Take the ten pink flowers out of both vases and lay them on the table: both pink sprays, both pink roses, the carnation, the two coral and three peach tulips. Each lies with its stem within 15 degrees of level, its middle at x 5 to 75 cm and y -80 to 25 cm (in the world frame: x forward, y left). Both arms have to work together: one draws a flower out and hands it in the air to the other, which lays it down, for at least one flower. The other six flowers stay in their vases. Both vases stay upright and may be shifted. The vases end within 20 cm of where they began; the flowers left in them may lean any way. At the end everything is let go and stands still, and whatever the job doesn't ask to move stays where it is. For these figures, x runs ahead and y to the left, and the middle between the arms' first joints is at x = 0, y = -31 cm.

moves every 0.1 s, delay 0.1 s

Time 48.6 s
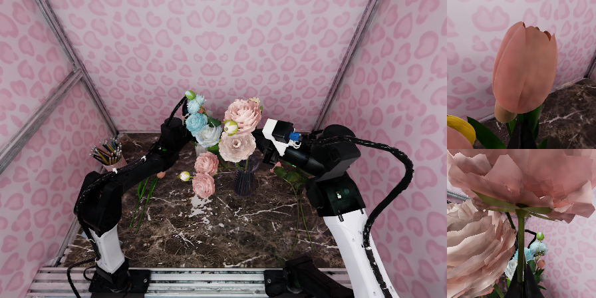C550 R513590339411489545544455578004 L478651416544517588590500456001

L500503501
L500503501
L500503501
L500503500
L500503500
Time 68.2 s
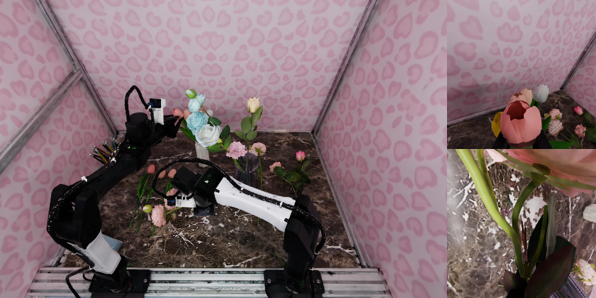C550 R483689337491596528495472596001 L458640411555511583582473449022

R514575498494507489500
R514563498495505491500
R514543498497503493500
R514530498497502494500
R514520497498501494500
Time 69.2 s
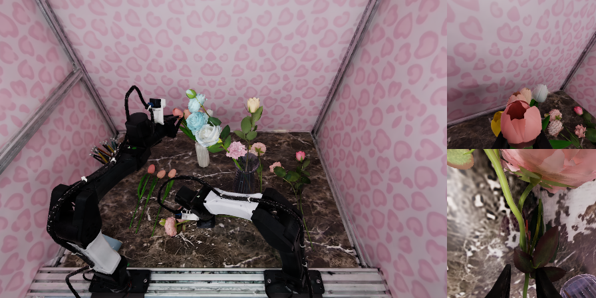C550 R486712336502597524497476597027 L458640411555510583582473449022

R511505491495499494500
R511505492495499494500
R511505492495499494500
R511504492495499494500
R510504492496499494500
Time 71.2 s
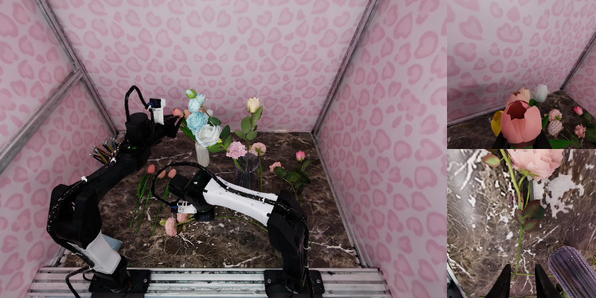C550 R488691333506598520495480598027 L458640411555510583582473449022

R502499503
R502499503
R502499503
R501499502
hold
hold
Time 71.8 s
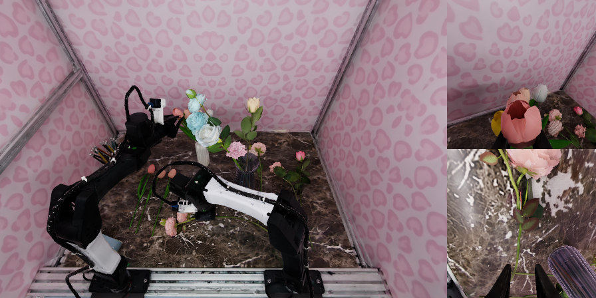C550 R488691334507598520495480598027 L458640411555510583582473449022

hold
R496493506502493509505 L500498499498501501490
R491487511503485519505 L500495498496502501490
R499472520509477529505 L500480497494502501490
R503456528515471536500 L499462497494502501490
R509446531523468537505 L498450500494501501490
R510444532529467537500 L497452503492501501490
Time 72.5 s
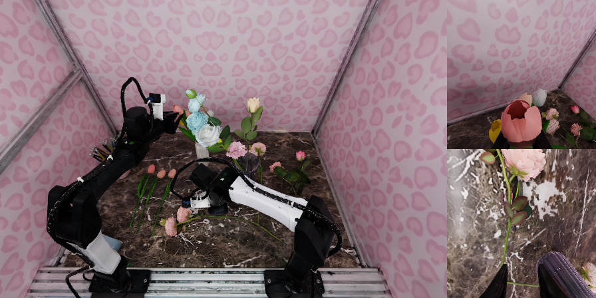C550 R496683341476593527483468593036 L459630411556512582581472448022

R511449526533467533505 L492456502491501501490
R512451523535468530500 L487460500490501500490
R512450519538468528505 L486469492485500495490
R513448517541469527500 L488475484482500490490
R514448513543469524505 L487508483469500485490
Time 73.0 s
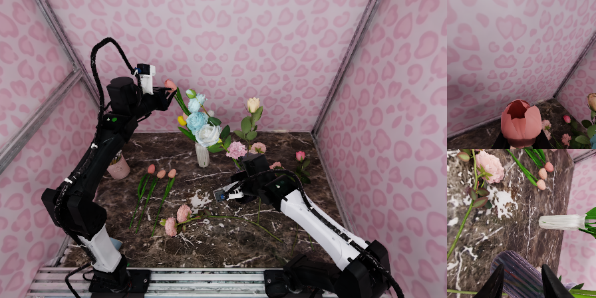C550 R510670351438565545477430568043 L456607412557513581580467450021

R515447509545469522500 L483537487458499482490
R516448507545469520500 L480568500453497485490
R519451505544469518500 L480587508452495489490
R524447506543470515500 L485594508455495493490
R529445507542472512500 L486590504458496495490
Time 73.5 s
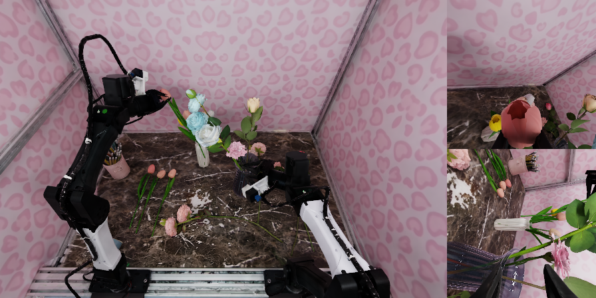C550 R524656360417526549484404524046 L449628415557542571574437478021

R526455508534478508500 L486581499462496495490
R521461509529483505500 L485574497465496495490
R506476506517490503500 L485573494466496494490
R496490506507495502500 L486575494467496494490
R493495503502498501500 L487576492467495493490
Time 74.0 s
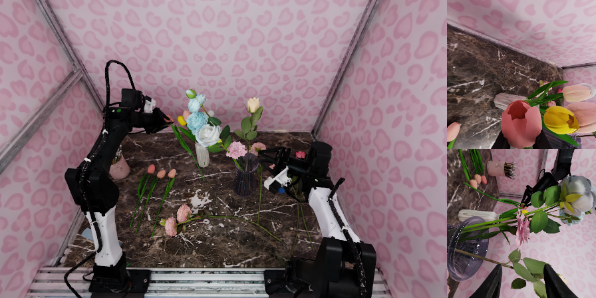C550 R533647366410508542489401497046 L443662418555567550572432512021

R495496502 L488576492468495492490
R496497502 L489574491469495492490
R497496502 L490572491471494492490
R497496502 L490575486472494492490
R498497502 L491578482473494492490
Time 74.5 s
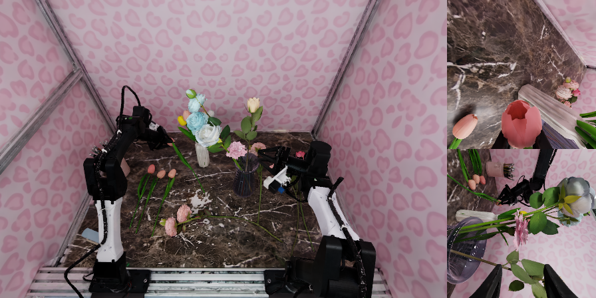C550 R532647366409508541490401497046 L439695418557578527566437541021

R498497502 L493569486481496494490
R499497502 L494560494488497495490
R500497502 L497540498495498496490
R500498501 L498523499498498497490
L499511496498499497490
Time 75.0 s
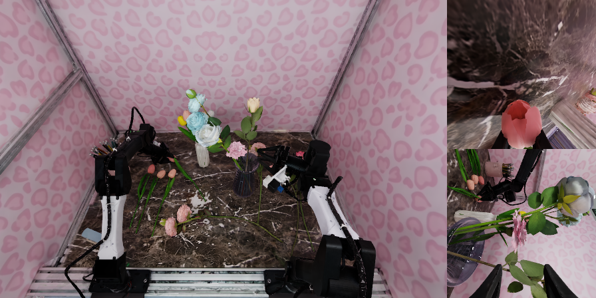C550 R532646366409507541490401496046 L437718415560578516561442553021

L497508496
L494499496499500502523
L493490495499501504523
L492490495499501505520
L491494492497500505500
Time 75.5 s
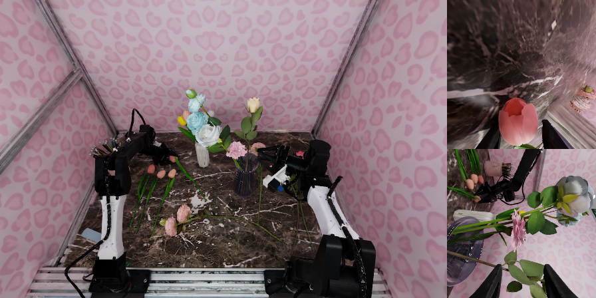C550 R532646367409507541490401496046 L438717416562576518561439551043

L492495491496500504500
L493495491496500504500
L494495491496500504500
L494495491496500503500
L494495492496500502500
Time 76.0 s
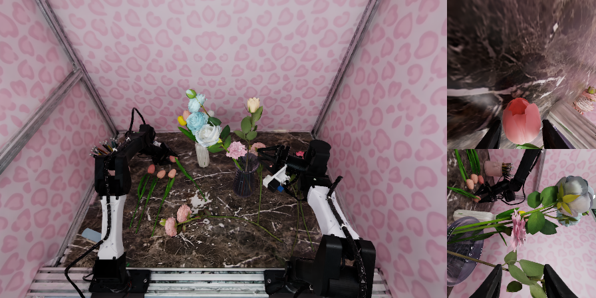C550 R532646367409507541490401496046 L437717415560578518562440551043

L496495493497500502500
L497495495
L499495498
L500494500
L501494502
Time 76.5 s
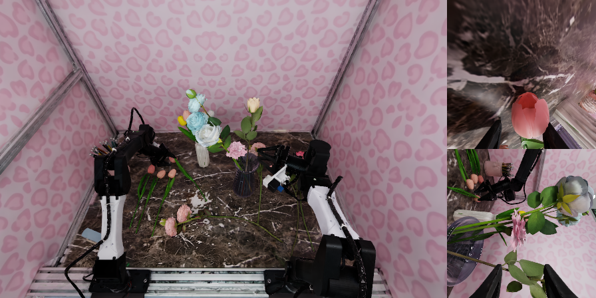C550 R532646367409507541490401496046 L436718413558580514564445554043

L501494503
L502495503
L502496503
L502497503
L502499503
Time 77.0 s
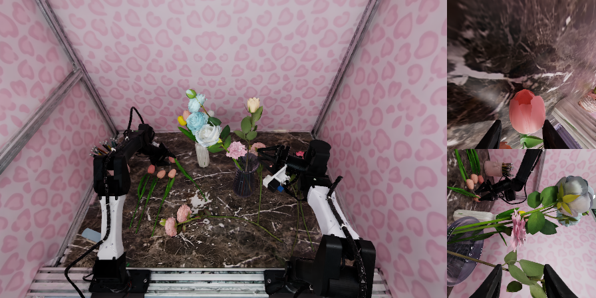C550 R532646367409507541490401496046 L436716413558580515564444553043

L502499503
L502499503
L502499502
L501500502
hold
hold
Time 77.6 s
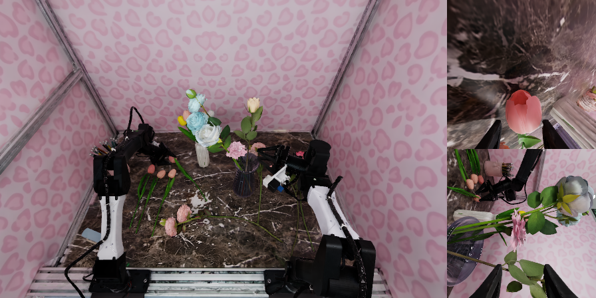C550 R532646367409507541490401496046 L436716414559579516563443552043

hold
L496487497
L493473494
L491452501509501508500
L491437508519502516500
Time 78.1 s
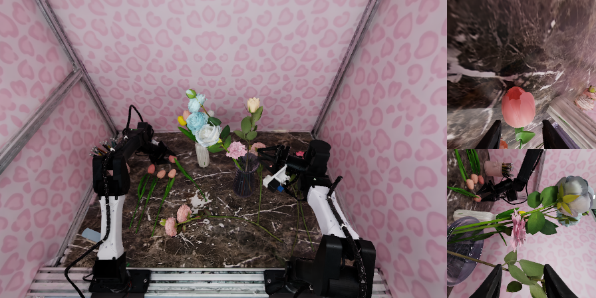C550 R532646367409507541490401496046 L435711414558579517563442551043

L506438516535502522500
L520449521547500525500
L530462511549500523495
L528462512550499521495
L517452512551496518491
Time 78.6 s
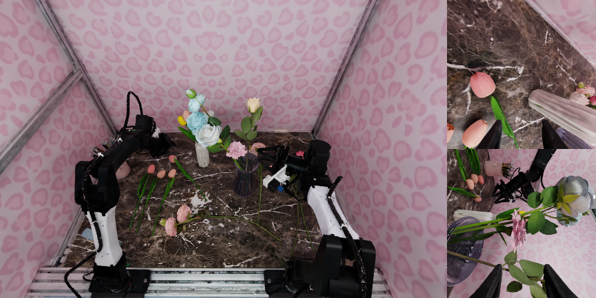C550 R532646367409507541490401496046 L444691411543575551579442520039

L509441511553494516493
L510435505554494515490
L514434499554494515493
L518435491553493514491
L517434485552492513494
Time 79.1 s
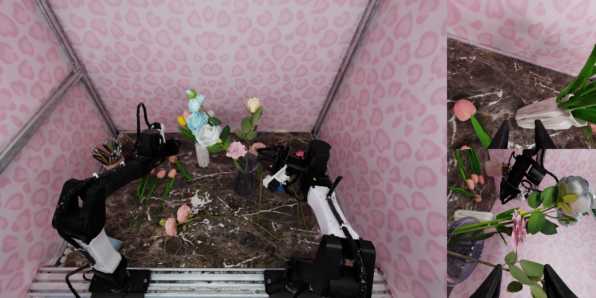C550 R532646367409507541490401496046 L451674407533541585588453489024

L514435479550490511500
L512435474547489510500
L513450485537490507500
L513465496528492505500
L507484509515494503500
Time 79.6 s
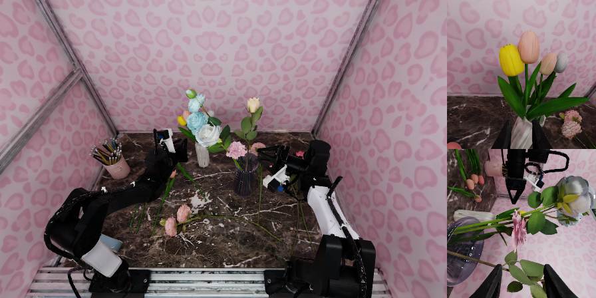C550 R532646367409507541490401496046 L462657398528500596592473473022

L503505516503497502500
L501507513
L500505508
L498509505
L498511504498497501500
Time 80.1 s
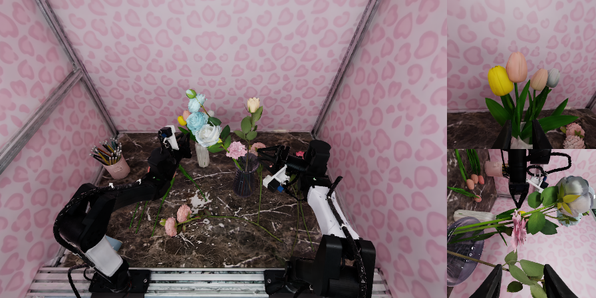C550 R532646367409507541490401496046 L463655401526496596593475473022

L498511504498497501500
L498511504498498501500
L498510504
L498507503
L498502501
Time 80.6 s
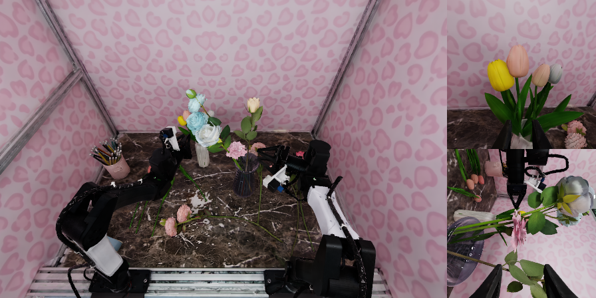C550 R532646367409507541490401496046 L463658402526498596593476474022

L498499501
L499498500
L499499500
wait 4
R492500508 L503505508497495502507
R484500515501501500500 L505511517493490504507
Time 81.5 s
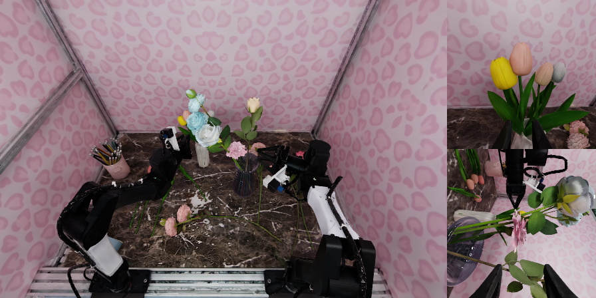C550 R531646366409507541490401496046 L462658403524498597594475476024

R474501521501500500500 L511510529493489504508
R469499524 L515511534493491503500
R473494522502502501500 L512511531494496503500
R479491518503503501500 L508511525495501502500
R486489515503503501500 L505509518496503502500
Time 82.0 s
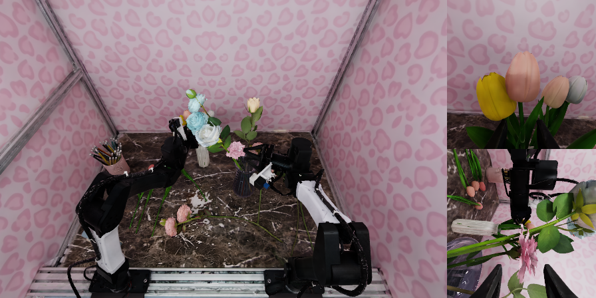C550 R519650371408509537490401499046 L466658416514501599596476486031

R488490513503503501500 L503507515497502501500
R492490511503502501500 L503507511497502501500
R495491509 L505507506497502501500
R498490505502500501500 L506503501499502500500
R499490502502498502500 L507497498502501499500
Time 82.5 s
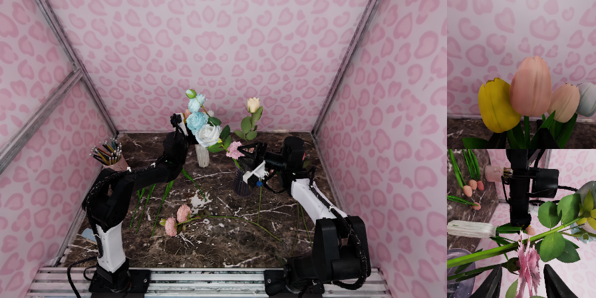C550 R515651372408509537489401499046 L466657420514501599596476486031

R499490502502498502460 L507498498502501499468
R499490501502498502460 L507498498501501499468
R499491502502498501473 L506500498500501499486
R500495502500499501488 L506506498498501500492
R500494502500499501488 L506505498498501500493
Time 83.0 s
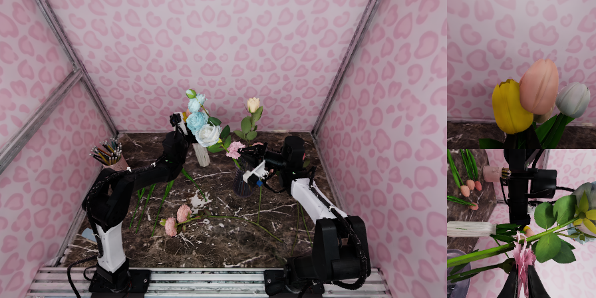C550 R515649372407508537490401497012 L465655420513498599596476487007

R500494502501499501488 L506506498498501500493
R500494502 L506506498
R500495502 L505506498
R500490500498501500490 L502496500497502501494
R500485499495503499490 L498487501495503502494
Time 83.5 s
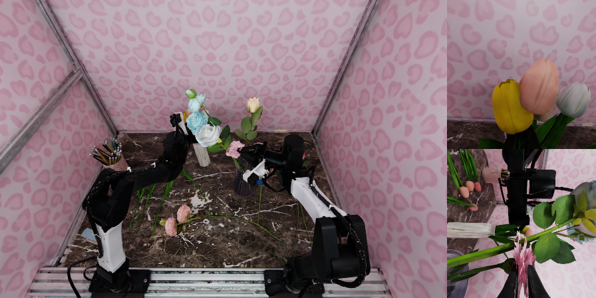C550 R515648373407508536491400497012 L466655420513499599596476487007

R499474497494504499490 L496478502497502501494
R497466494493504499490 L494469501501501499494
R494454491494503499490 L493469498503500498494
R493448490494503498490 L492468497505500498494
R493451494493503498490 L492468497505500497494
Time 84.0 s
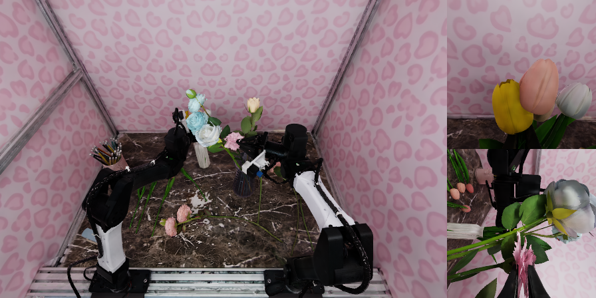C550 R513632372407509536491400500012 L467656421515505599597478486007

R493458497491503497490 L492468497506500497494
R493460497491503497490 L492468497506500497494
R492462498490503497490 L492468497506500497494
R492462498491503497490 L492469498506499497494
R492460496493503498490 L493472499507499497494
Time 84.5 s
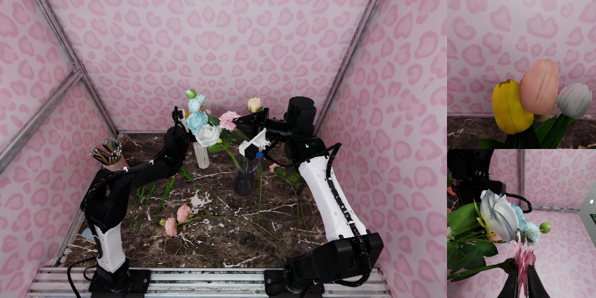C550 R509606369407509535490400500012 L466653420515505599596477486007

R493460496495502498490 L496480500505499498494
R494463497496501499490 L499490500503500499494
R495474500499501499490 L500496500
R496485502501501500490 L500498500
R498499503 L500498500
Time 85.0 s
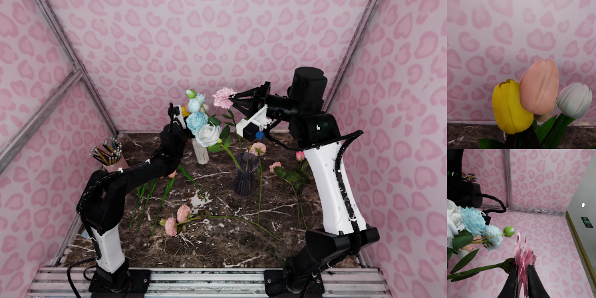C550 R506587367406506534492400495011 L465648420515501599596476486007

R499504504
R500505504
R500505504
R500505504 L500502500
R500505504 L500502500
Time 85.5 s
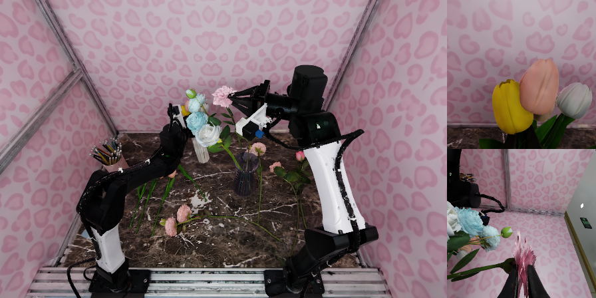C550 R506587367406506534492400495011 L465647420515500599596476485007

R499504504 L500502500
R499504503 L500502500
R500504502 L500502500
R500504502 L500503500
R500503501 L500502500
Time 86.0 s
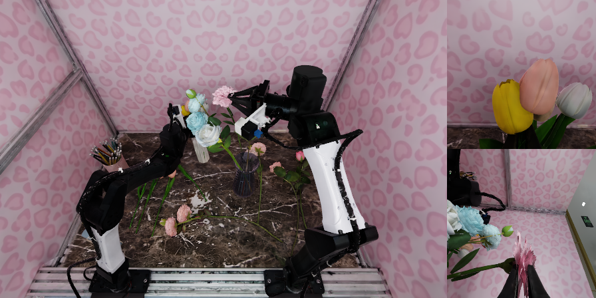C550 R506588368407507535491400496011 L465647420515500599596476485007

L500502500
L500502500
L500502500
L500502500
L500502500
hold
L500502500
L500502500
L500502500
L500502500
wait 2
L500502500
L500502500
L501506498501499501494
L501510497503499503494
L504513494503498505494
L509514492503498507494
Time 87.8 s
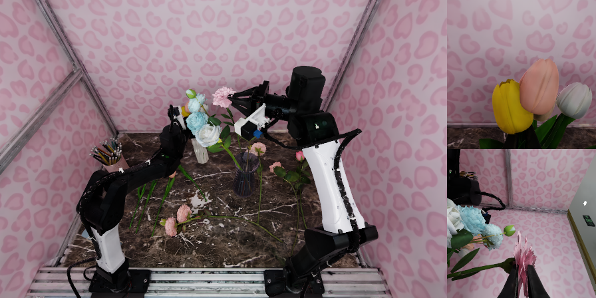C550 R506588368407507536491400497011 L465649420515499599597479485007

L510510493504498507494
L511510494503499507494
L509511496502500506494
L507514498501500504494
L505514500
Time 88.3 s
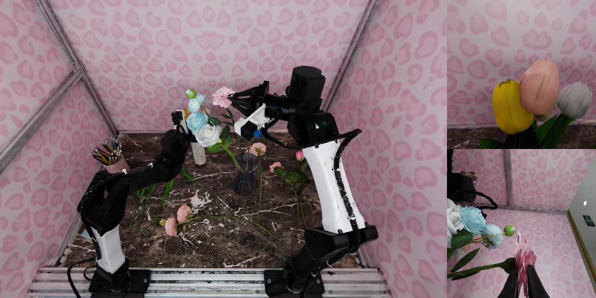C550 R506588368407507536491400497011 L466650417515496599598486485007

L505513501499500501494
L505512502
L504513502
L504513502
L505513502
L505513501
L504512501
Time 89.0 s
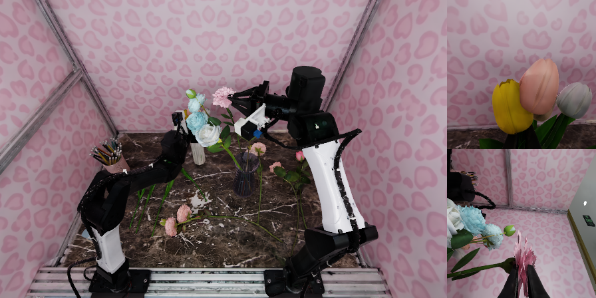C550 R506588368407507536491400497011 L466652418515497599598487485007

L504508500
L503503499
hold
hold
hold
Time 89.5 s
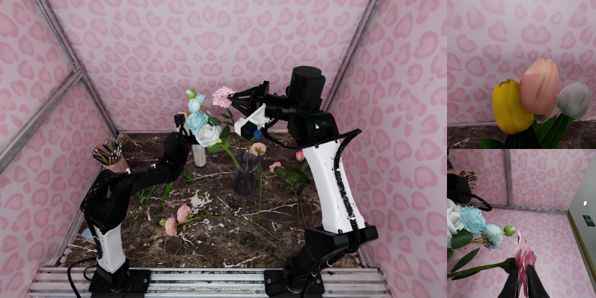C550 R506588368407507536491400497011 L468653418515497599598487485007

hold
L500503502
L500505504
L500506506
L499505505
L499502503
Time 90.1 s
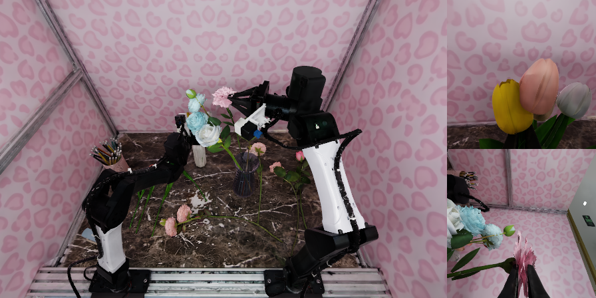C550 R506588368407507536491400497011 L468655418515497599598487485007

L499502502
L499503502
L499504502
L499505502
L500506502
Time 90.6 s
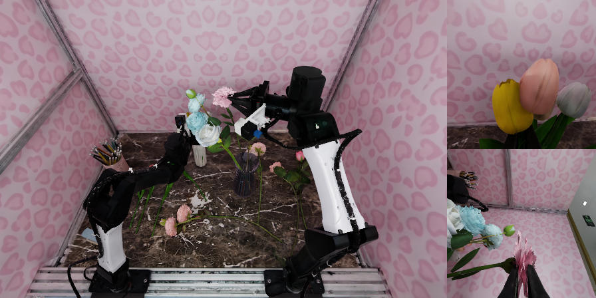C550 R506588368407507536491400497011 L468655418515497599598487485007

L499507502
L499508502
L499509501
L499509501
L499509501
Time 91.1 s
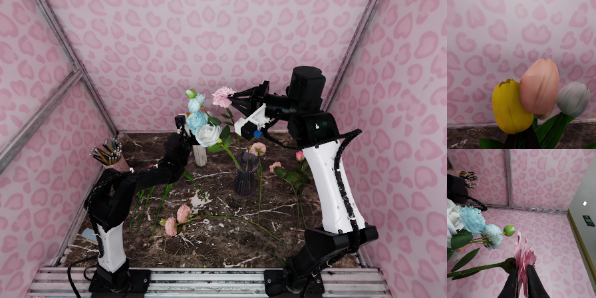C550 R506588368407507536491400497011 L468655418515495599598486485007

L499509502
L499509502497501501494
L500509502497501501494
L500509502497501501494
L500508501497501501494
L500508501497501501494
L500508501497501501494
L500508501
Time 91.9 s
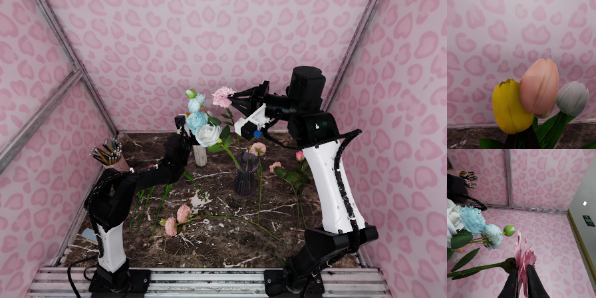C550 R506588368407507536491400497011 L468655418515495599598486484007

L500500500500500500494
hold
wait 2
L500500500500500500514
hold
hold
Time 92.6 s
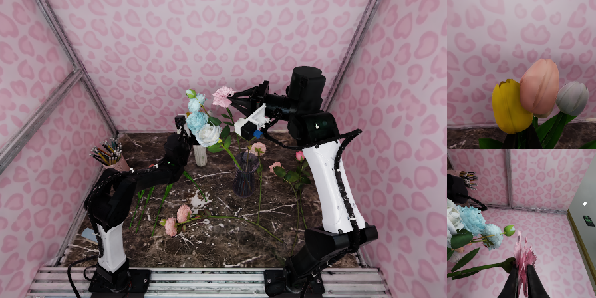C550 R506588368407507536491400497011 L468656419516495599598486484019

L500498500500500500489
L500497499501500500489
L500497499501500500494
L500497499
L500497500
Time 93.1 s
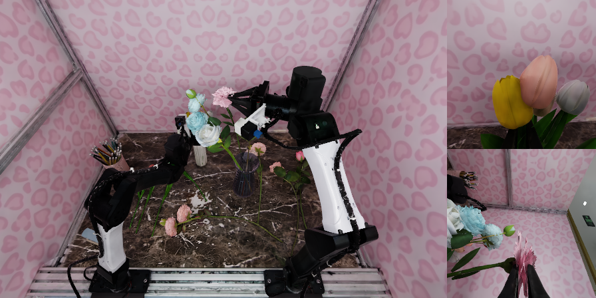C550 R506588368407507536491400497011 L468656419516496599598486484009

L500497500
L500498500
L500497500
L499498500
L500498500
L500498500
L499498500501500500509
L499498500501500500509
L500498500501500500506
hold
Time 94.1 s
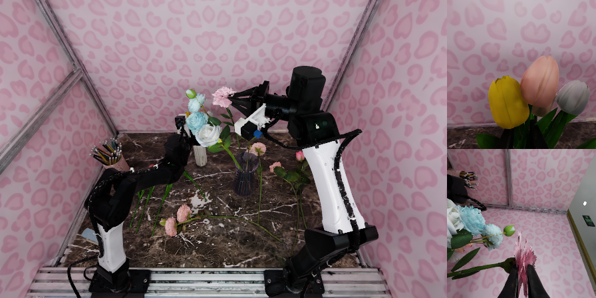C550 R506588368407507536491400497011 L468656419516495599598486484017

hold
hold
L500500500500500500513
L500500500500500500513
L500500500499500500507
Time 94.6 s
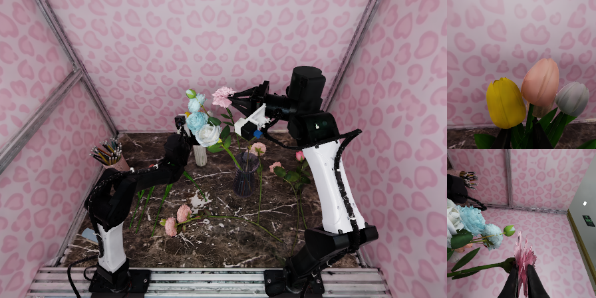C550 R506588368407507536491400496011 L468655418516495599598486484029

hold
hold
hold
L498493494501500499513
L496486488503499499513
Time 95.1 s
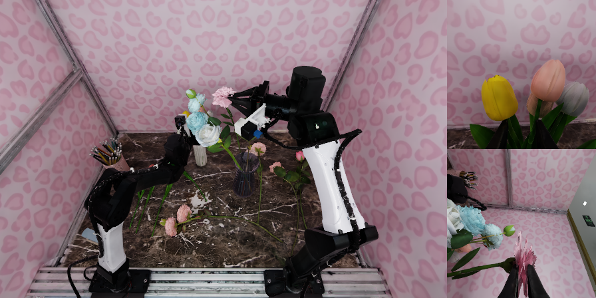C550 R506588368407507536491400496011 L468655418516495599598486484035

L495486479503499498507
L494481472504499498500
L494480467505499497500
L496483465505499497500
L498489467504499498500
